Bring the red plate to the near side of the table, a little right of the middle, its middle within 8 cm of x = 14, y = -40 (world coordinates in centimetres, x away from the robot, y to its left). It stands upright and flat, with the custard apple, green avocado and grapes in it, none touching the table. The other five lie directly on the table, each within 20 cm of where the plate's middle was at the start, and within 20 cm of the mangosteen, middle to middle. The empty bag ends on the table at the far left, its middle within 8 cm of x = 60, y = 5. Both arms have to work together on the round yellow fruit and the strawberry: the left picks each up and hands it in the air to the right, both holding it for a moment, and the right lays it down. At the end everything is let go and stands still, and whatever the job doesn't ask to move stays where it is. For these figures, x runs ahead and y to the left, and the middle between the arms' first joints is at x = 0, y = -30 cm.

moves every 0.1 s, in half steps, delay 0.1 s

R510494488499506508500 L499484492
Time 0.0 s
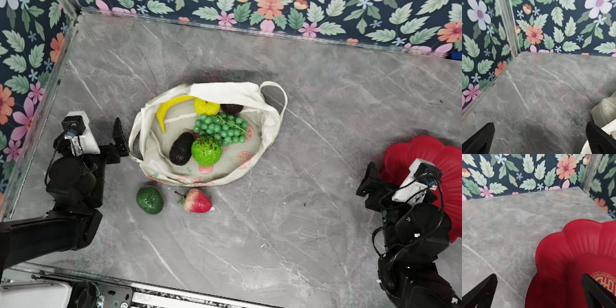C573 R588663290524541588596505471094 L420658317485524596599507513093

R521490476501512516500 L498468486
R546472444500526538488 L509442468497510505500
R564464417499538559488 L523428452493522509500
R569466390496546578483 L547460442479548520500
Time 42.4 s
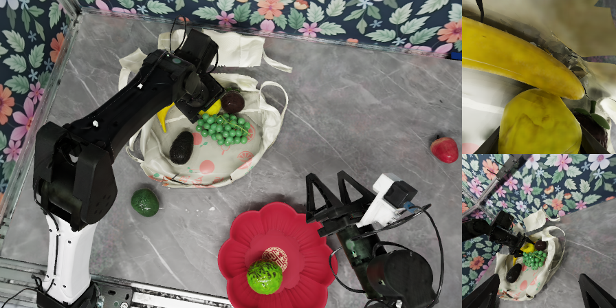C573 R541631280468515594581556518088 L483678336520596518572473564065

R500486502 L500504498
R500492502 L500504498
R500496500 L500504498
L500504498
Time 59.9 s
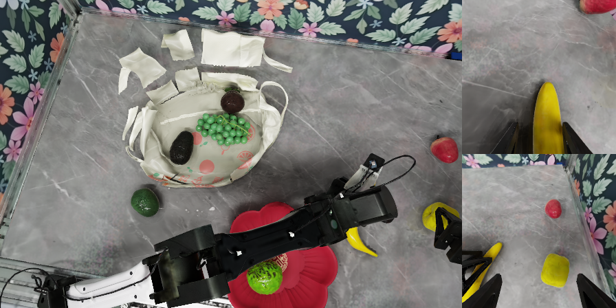C573 R609647264516566574598500479084 L576680282557571541576473442044

L503490504
L502494500
L502496498
L501496496
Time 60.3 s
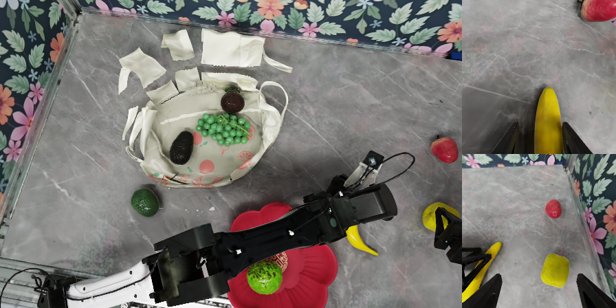C573 R609647264516566574598500479084 L576679284557570543577473442044

L502496498
L502496498
L502496498
L502496498
L502496498
L502496498
L502496498
L502496498
L502496498
L502496498
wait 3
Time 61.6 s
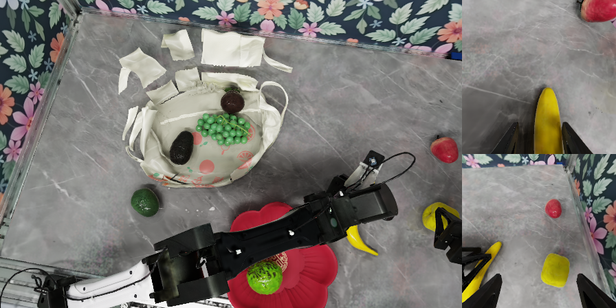C573 R609647264516566574598500479084 L576679284557570543577473442044

L493482497
L485466494
L458426491
L433384487
R483500505498500502500 L389376490498488500500
R465502510 L360388496496476499500
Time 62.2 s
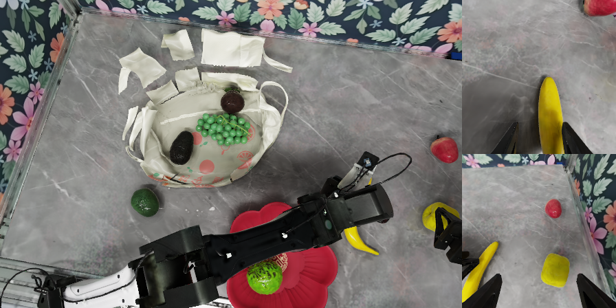C573 R609647264516566574598500479084 L571676282554573542578475442044

R420504521492498503500 L330434503490466504500
R389502528490500504500 L319472511489460506500
R365502532488504504500 L314492512489458508500
R363508528485512506500 L311492508489458510500
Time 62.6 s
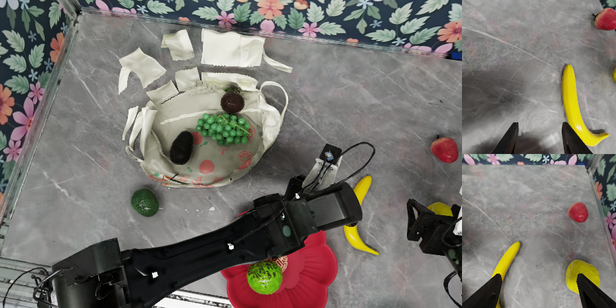C573 R596647269508567574599501488084 L548660279550575544583473452044

R366514526481520507500 L313482506489458508500
R375510530483524505500 L313476506491458508500
R381498539486528502500 L308482503489458510500
R382486547492528503500 L303492499488460512500
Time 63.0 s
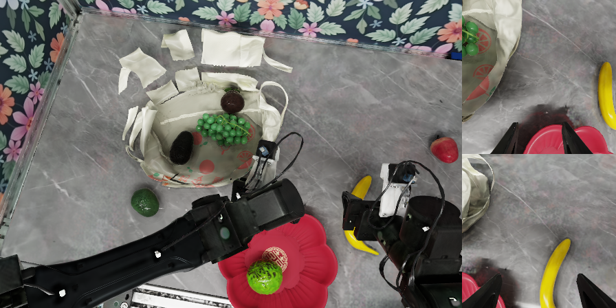C573 R562652274498575566600505498084 L516656280537580548593473473044

R377482552494526503500 L301498496488460514500
R372484551494522503500 L298502494486460516500
R369484552494520503500 L300504490485462519500
R364486550494516503500 L299506486483462519500
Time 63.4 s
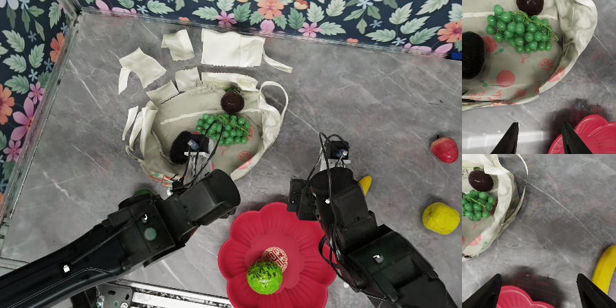C573 R540652281497580561600507497084 L491652281526583550596474491044

R362488549492514503500 L298508480481464519500
R362492547492512501500 L299512474479466520500
R359494545490510502500 L305514471477470520500
R361498541490508500500 L310516466475474520500
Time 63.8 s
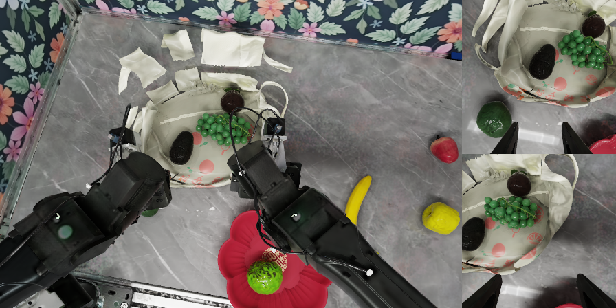C573 R509652291492583556599512497084 L457648282510586550596478519044

R362500538489506498500 L332518462475480518500
R364502536487504496500 L352520461475486518500
R381508529487504496500 L388522461476494514500
R398516522485504494500 L413522465478498512500
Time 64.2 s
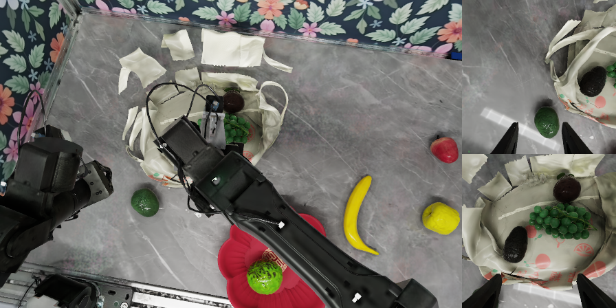C573 R482651300487584553599516498084 L429646281496589545591485539044

R438540508486504490500 L443518473483504507500
R466558503488504490500 L458512478489504506500
R498562490488504486500 L479510483492506503500
R505548495492504489500 L492508485494506503500
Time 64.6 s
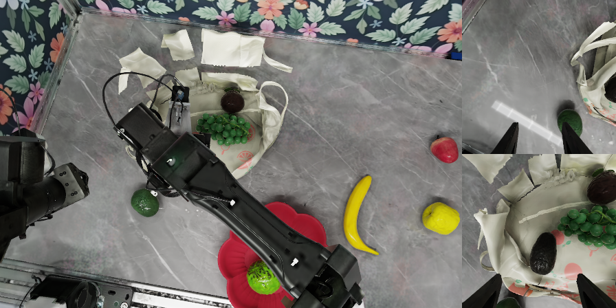C573 R469654304486586550598518497084 L419647279492592539590490543044

R504522499497504494500 L498508486494506503500
R502506500 L498506488496504501500
R502504500 L498506488
R504504499 L498506490
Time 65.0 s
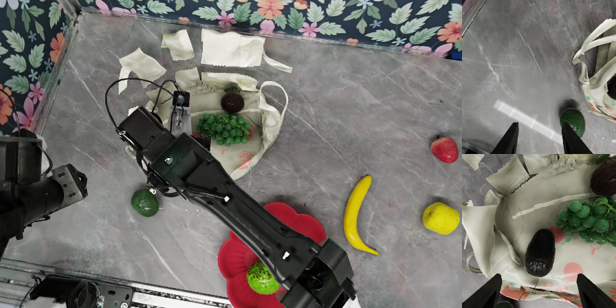C573 R469660304489588546599515496084 L419647279492592538591491541044

R504504501 L496506490
R504502501 L497508492
R504504501 L497508494
R504504501 L499508494
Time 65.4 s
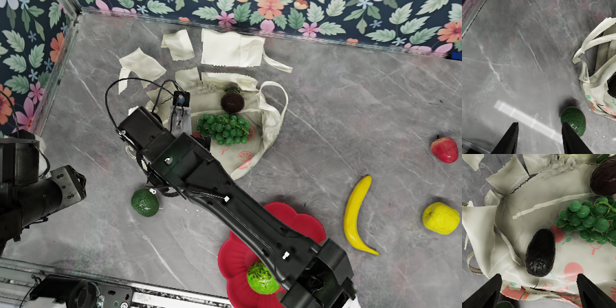C573 R469660304488588546599515495084 L418647278492592538591491541044

R504504499 L499508496
R504502499 L500506498
hold
hold
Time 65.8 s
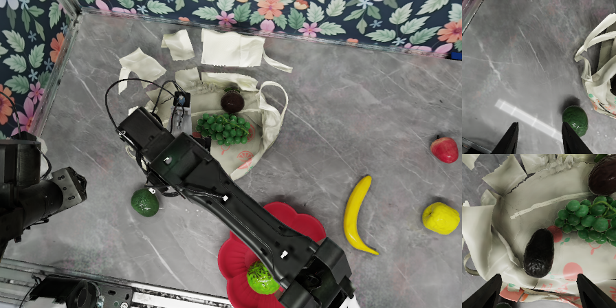C573 R469661304490588546599514495084 L418648277492593537591492540044

hold
hold
hold
hold
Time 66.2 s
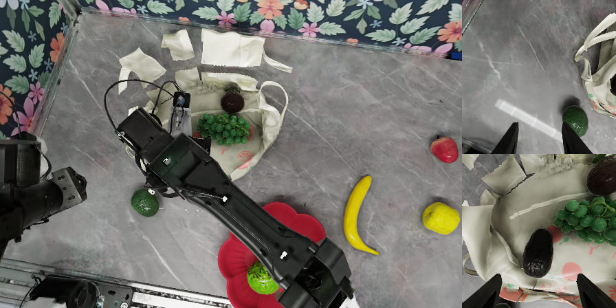C573 R469661304491588547599513495084 L418648277492593537591492541044

R496514503502498500500
R493530505502496500500
R486562512502494500500
R482592515500492498500
R481600517500494498500
R485598519
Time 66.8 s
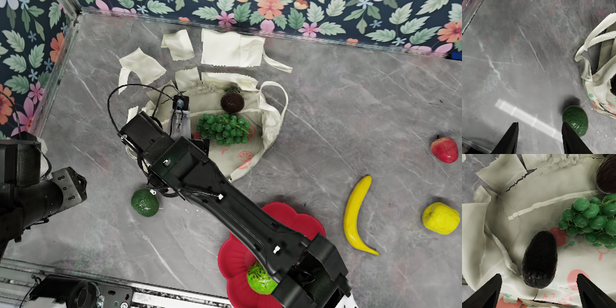C573 R468668305491588547599513495084 L418648277492593537591492541044

R488570516
R492544513
R496520511
R499514506
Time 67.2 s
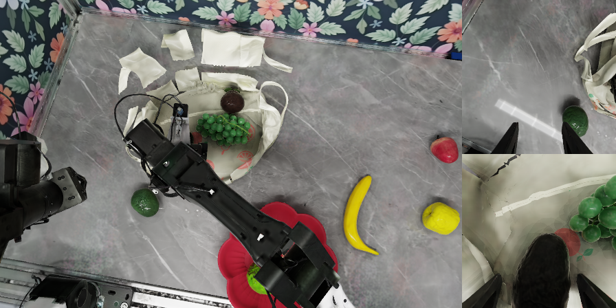C573 R466678307491588547599513496084 L418648277492593537591492541044

R503514504
R505514503
R506516501
R506516501
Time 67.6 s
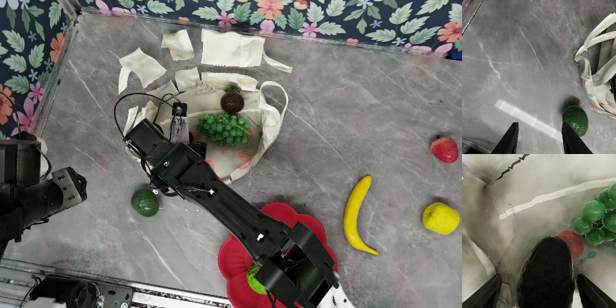C573 R465678307490587548599514496084 L418648277492593537591492540044

R506514501498496498460
R504508501498498500460
R500502502500498502460
R498500500498498502460
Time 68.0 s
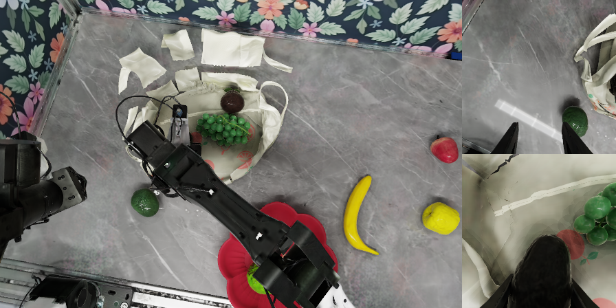C573 R466680307490588547599512498054 L418648277492593537591492540044

R498498498498498502460
R499498496498500500460
R499498496
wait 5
R506482497
R508466497
R517420495 L517502495498500502506
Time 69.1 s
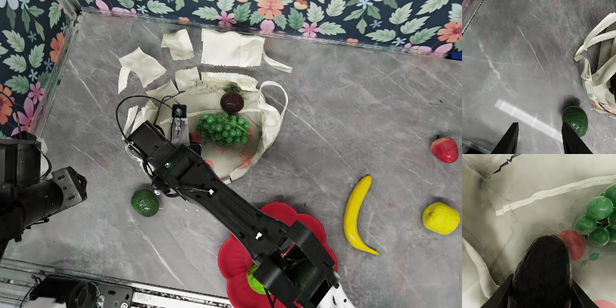C573 R465680307490587548599513499054 L418648277492593537591492540044

R525374494 L535504490496498503506
R559340501 L579508475493494505518
R589314510509504505490 L609512462491488508515
R628324516511508502490 L619514457489482510521
